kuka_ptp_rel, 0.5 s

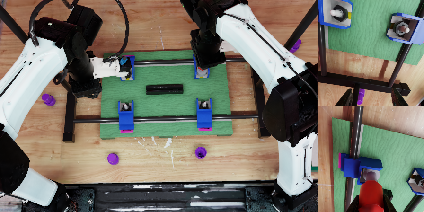R joints 30 123 112 -79 -2 106, 368 -100 113, 0 3 -100, -98 -22 -1, 30. L joints -20 99 84 -76 -1 57, 294 201 133, 0 0 -100, -97 -23 0, 49. Camera -7 3 846, 32 3 -95, -1 -100 -3

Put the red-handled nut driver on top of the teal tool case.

R: PTP_REL {A1 0.13, A2 1.04, A3 9.94, A4 -9.91, A5 0.21, A6 -2.67}
R: GRIP(18.0)
L: GRIP(49.9)
